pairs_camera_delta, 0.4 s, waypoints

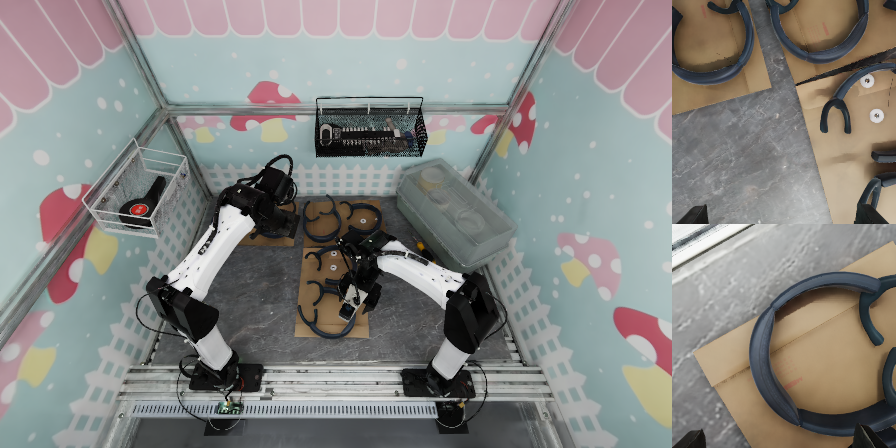R 51 234 813, -25 78 57, -87 -44 23, 69. L -159 7 822, 6 22 97, 96 25 -12, 70. Camera 914, 1 -63 -78

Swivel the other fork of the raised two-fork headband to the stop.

R: position x=-8 y=-18 z=-3 rotation rx=-3.0 ry=+2.8 rz=-2.5 grip=+1 | L: position x=+0 y=+0 z=+0 rotation rx=-0.1 ry=-0.1 rz=+0.1 grip=+1
